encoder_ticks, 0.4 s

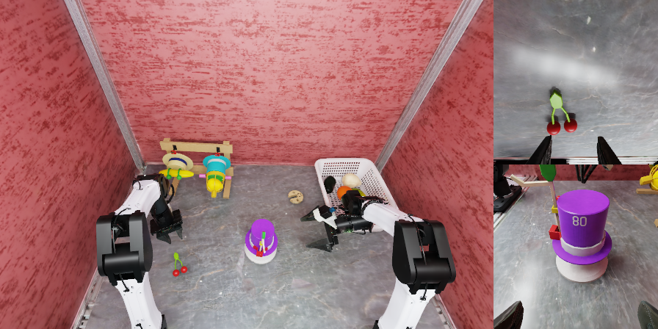R joints 1 110 71 -56 -70 -96, 322 -141 132, -4 93 -36, 100 5 1, 90. L joints 8 113 87 -77 11 -13, 315 314 86, -19 -21 -96, 38 -92 12, 34. Camera -97 72 888, 69 0 -72, 1 -100 2
2060,3298,2856,1411,1257,961,90,2136,3330,3043,1167,2171,1900,34

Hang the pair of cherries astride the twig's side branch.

2060,3298,2856,1411,1257,961,91,2144,3352,3056,1129,2129,1870,34
